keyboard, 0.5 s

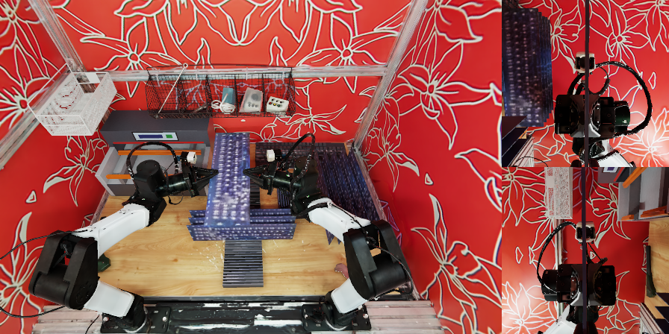R -21 594 478, -96 -1 29, -1 100 1, 2. L -125 594 474, 95 0 32, 0 -100 -2, 2. Camera 873, -1 76 64, 100 2 0

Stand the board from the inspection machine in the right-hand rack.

R> x2 L> z26
